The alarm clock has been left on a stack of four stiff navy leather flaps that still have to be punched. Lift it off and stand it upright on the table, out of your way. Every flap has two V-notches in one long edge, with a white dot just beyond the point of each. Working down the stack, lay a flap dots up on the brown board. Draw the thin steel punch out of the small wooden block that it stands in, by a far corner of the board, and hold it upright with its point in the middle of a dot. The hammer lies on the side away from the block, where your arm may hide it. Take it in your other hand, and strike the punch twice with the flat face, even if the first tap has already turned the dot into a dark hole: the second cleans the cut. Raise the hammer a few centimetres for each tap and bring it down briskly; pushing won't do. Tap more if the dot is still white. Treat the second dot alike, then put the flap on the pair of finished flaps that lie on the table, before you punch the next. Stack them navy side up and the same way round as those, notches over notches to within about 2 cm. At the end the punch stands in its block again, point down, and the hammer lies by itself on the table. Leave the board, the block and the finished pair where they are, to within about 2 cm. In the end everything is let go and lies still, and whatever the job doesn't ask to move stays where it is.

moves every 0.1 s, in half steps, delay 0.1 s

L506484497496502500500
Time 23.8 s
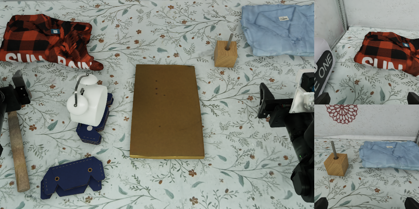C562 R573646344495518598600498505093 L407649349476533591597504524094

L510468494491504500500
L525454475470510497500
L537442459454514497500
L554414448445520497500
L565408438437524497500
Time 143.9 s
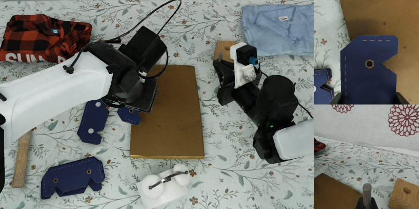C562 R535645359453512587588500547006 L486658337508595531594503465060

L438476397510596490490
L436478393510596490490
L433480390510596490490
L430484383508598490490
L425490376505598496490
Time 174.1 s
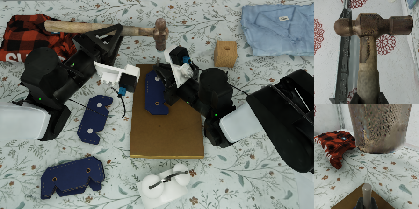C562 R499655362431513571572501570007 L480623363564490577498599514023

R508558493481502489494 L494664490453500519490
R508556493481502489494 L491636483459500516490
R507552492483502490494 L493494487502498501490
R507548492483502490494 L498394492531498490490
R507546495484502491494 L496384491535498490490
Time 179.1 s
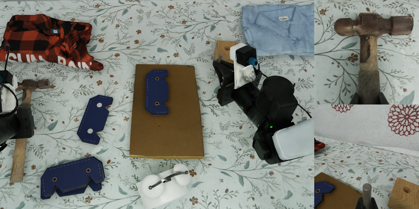C562 R535646359453512588588500547007 L420667330495581559600501507023

L498508495
hold
hold
hold
L499502502
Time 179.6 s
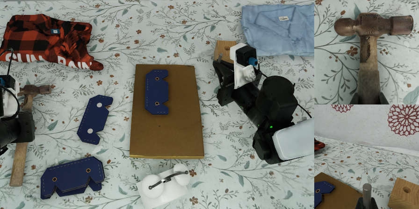C562 R535646359453512588588500547007 L419669329495582557600502506023

L498504503503500499490
L498512503
L500516504
L502520501500500500490
L504520497
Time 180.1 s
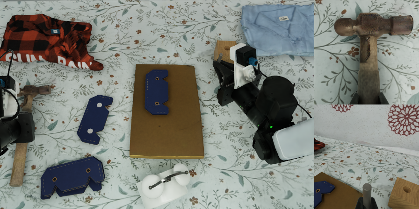C562 R535646359453512588588500547007 L419671329495582557600502507023

L504512497
L504508497
L503508495498500499526
L505508496498500499526
L503508495497500498522
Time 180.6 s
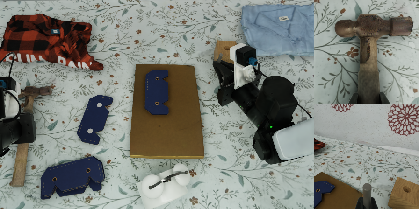C562 R535646359453512588588500547007 L419671331495580560600502507036

L504522480488500498500
L504526472485500498500
L504526472484500500500
L502504476488500500500
L500480484493500501500
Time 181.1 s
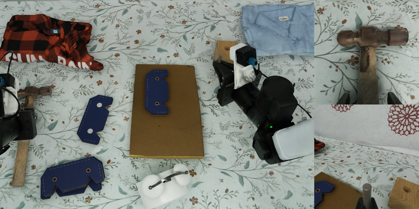C562 R535646359453512588588500547007 L419670331495579561600502507047

L500452479494500499500
L501426478494500499500
L508404486497498498500
L517400489498498499500
L558442498488492498508
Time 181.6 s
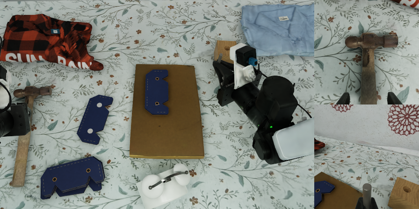C562 R535646359453512588588500547007 L419658330495579561600502507047

L596484505479488497508
L627514514471490498511
L633524519472490501508
L631514523477490501511
L632504526480490503508
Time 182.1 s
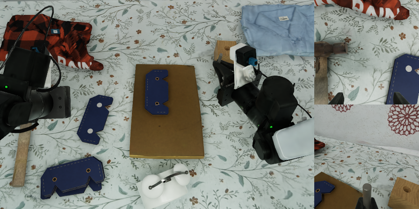C562 R535646359453512588588500547007 L445654335499585552600500501062

L631504525482490504511
L631508525480492507507
L626512520477492508511
L623512518476492510508
L628510525482494508511
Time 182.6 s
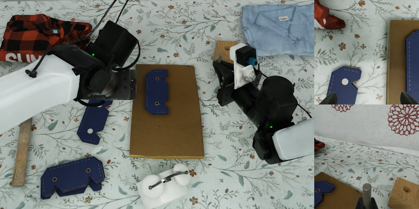C562 R535646359453512588588500547007 L478653345502590543600499498079

L634508531485498506507
L596520521489498508506
L553536507488496509500
L504556489487494511500
L490566490490494510500
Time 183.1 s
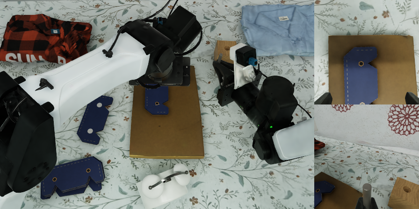C562 R535646359453512588588500547007 L504655352505592540600497495089

L484568489492496510500
L484572491493496508500
L486566492495496509500
L487556495496496507500
L490538497497496505500
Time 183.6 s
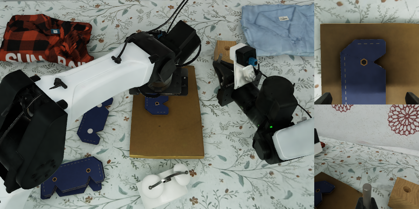C562 R535646359453512588588500547007 L502664350502593536600500496089

L490528497497496505500
L489522499497496505500
L489522496497496505500
L489522496497496505500
L489522496496498507500
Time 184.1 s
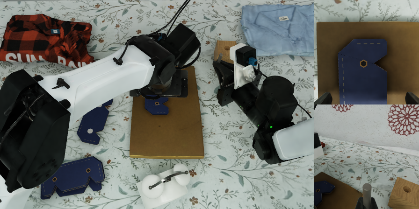C562 R535646359453512588588500547007 L503665351502593536600499496089

L489522496496498507500
L489516496499498506500
L490506497
L493498501
L498494503
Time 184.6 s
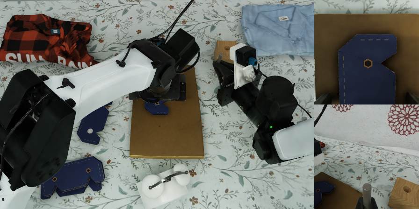C562 R535646359453512588588500547007 L501669350499594535600502497089

L499494502
L500494500
L500494500
L500496500
L501496498
L501496498
L500496500
L500496500
L501496498
L501496498
L500496500
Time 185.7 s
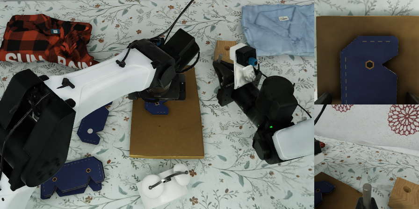C562 R535646359453512588588500547006 L501669350498594535600503498089

L500496500
L501496498
L501496498
L500494500498500499460
L500494500498500499460
L501494498498500499468
L502492501500500500480
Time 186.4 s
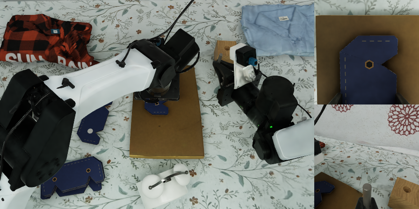C562 R535646359453512588588500547006 L501669350498594535600503498060

L500494500500500500480
L502494501500500500480
L503476504501500498490
L506458506504500497490
L510432510507500492490
L514412512510500490490
